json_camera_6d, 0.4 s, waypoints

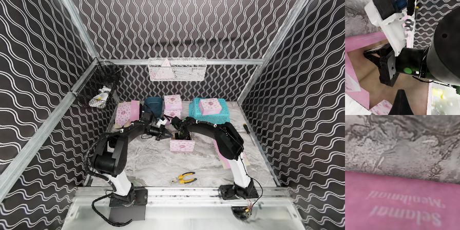R 63 202 846, -7 63 77, 100 -1 9, 0. L -9 131 744, 92 28 26, 38 -58 -72, 0. Camera 799, 0 -63 -78
{"right": {"position": [0.063, 0.202, 0.846], "rotation": [-0.067, -0.775, 0.629, 0.995, -0.009, 0.095], "gripper": 0.000}, "left": {"position": [-0.009, 0.131, 0.744], "rotation": [0.051, -0.766, 0.640, 0.382, -0.578, -0.721], "gripper": 0.000}}

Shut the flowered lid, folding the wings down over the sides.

{"right": {"position": [0.066, 0.208, 0.849], "rotation": [-0.065, -0.761, 0.646, 0.996, -0.014, 0.084], "gripper": 0.000}, "left": {"position": [-0.010, 0.127, 0.758], "rotation": [0.036, -0.770, 0.637, 0.383, -0.578, -0.720], "gripper": 0.000}}
